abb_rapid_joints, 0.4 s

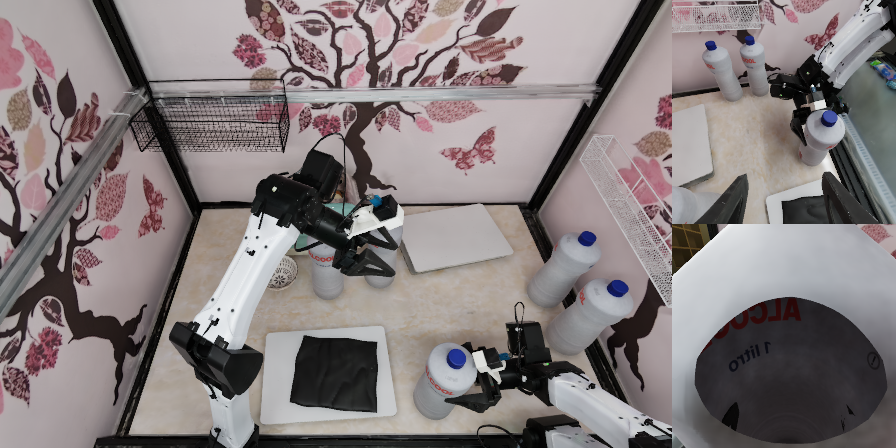R joints 6 58 12 -15 -84 -61, 121 -124 142, -5 100 -9, 100 5 -1, 78. L joints -28 105 129 -87 57 57, 246 4 396, -18 -85 -49, -98 20 2, 54. Camera -128 87 918, 66 1 -75, -1 -100 -2
T_ROB_R: MoveAbsJ [5.6,58.3,11.7,-14.7,-84.0,-61.0], vmax, fine, tool0;
T_ROB_R: g_MoveTo 77.6;
T_ROB_L: MoveAbsJ [-28.1,104.8,129.1,-86.8,57.3,56.9], vmax, fine, tool0;
T_ROB_L: g_MoveTo 53.9;

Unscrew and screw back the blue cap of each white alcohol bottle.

T_ROB_R: MoveAbsJ [5.4,59.2,12.4,-16.8,-83.7,-63.0], vmax, fine, tool0;
T_ROB_R: g_MoveTo 94.3;
T_ROB_L: g_MoveTo 54.5;
